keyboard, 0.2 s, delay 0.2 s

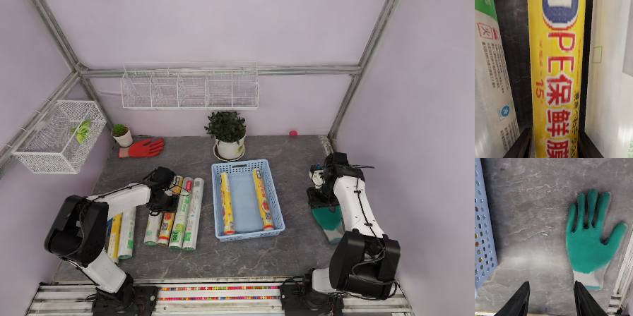R 289 738 394, -3 98 20, 99 1 11, 46. L -280 851 433, 1 97 25, 100 -1 -4, 45. Camera 879, 0 77 63, 100 0 0

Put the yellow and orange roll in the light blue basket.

R> x1 L> x44
